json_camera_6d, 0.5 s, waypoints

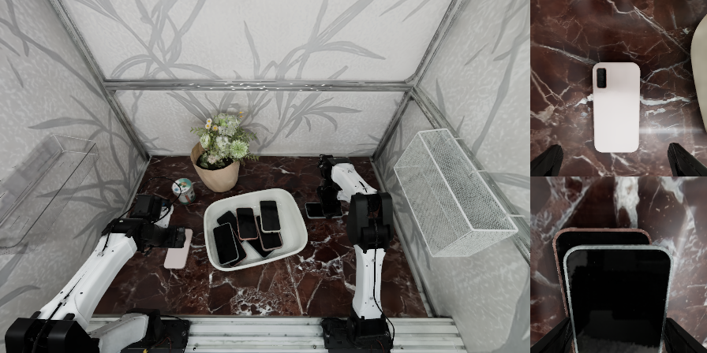R 247 131 934, 6 68 73, 9 73 -68, 72. L -322 208 772, -1 33 94, 100 1 0, 87. Camera 847, 0 -62 -78
{"right": {"position": [0.247, 0.131, 0.934], "rotation": [0.994, -0.106, 0.015, 0.088, 0.727, -0.681], "gripper": 0.072}, "left": {"position": [-0.322, 0.208, 0.772], "rotation": [0.013, -0.942, 0.334, 1.000, 0.014, 0.001], "gripper": 0.087}}

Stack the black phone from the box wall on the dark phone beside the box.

{"right": {"position": [0.257, 0.119, 0.935], "rotation": [0.994, -0.104, -0.032, 0.060, 0.769, -0.637], "gripper": 0.057}, "left": {"position": [-0.322, 0.208, 0.772], "rotation": [0.013, -0.942, 0.335, 1.000, 0.014, 0.001], "gripper": 0.088}}
